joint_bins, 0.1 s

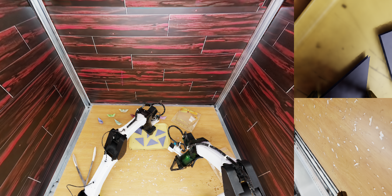R joints 15 91 50 -57 -46 -13, 180 -126 81, -30 67 -68, 31 -61 -73, 0. L joints -33 148 135 -67 2 10, 447 14 17, 11 -11 -99, -67 -74 1, 48. Camera -57 -1 888, 70 4 -71, 4 -100 -1

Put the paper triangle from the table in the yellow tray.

128 128 128 128 128 128 0 128 128 128 128 128 128 176
